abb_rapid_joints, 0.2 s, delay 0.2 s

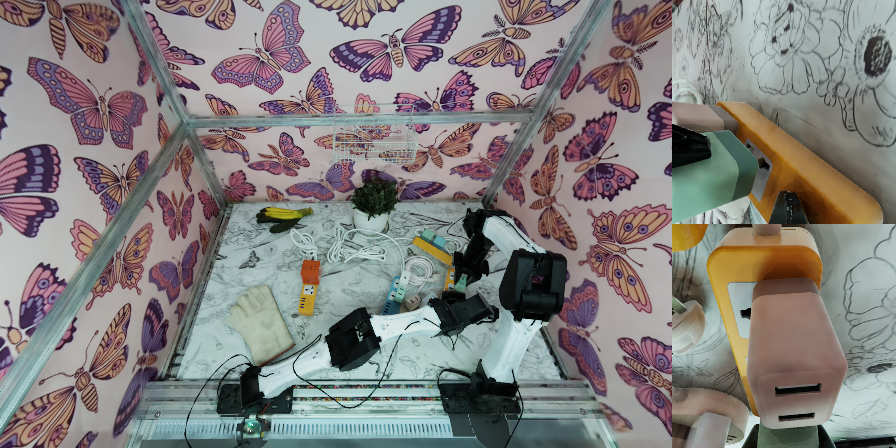R joints -5 115 91 -83 -4 16, 310 -321 80, -28 12 -95, -37 -93 0, 27. L joints -74 155 137 -31 -30 35, 265 -299 43, 64 -40 -66, -73 -4 -69, 0. Camera -122 71 898, 64 1 -77, 0 -100 -1
T_ROB_R: MoveAbsJ [-5.3,114.8,91.3,-83.1,-4.5,16.0], vmax, fine, tool0;
T_ROB_R: g_MoveTo 26.7;
T_ROB_L: MoveAbsJ [-74.2,154.9,137.0,-31.3,-29.8,35.3], vmax, fine, tool0;
T_ROB_L: g_MoveTo 0.0;

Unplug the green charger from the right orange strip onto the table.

T_ROB_R: MoveAbsJ [-5.3,111.0,94.8,-87.9,-4.7,15.9], vmax, fine, tool0;
T_ROB_R: g_MoveTo 0.0;
T_ROB_L: MoveAbsJ [-74.2,155.6,136.7,-33.0,-28.5,34.8], vmax, fine, tool0;
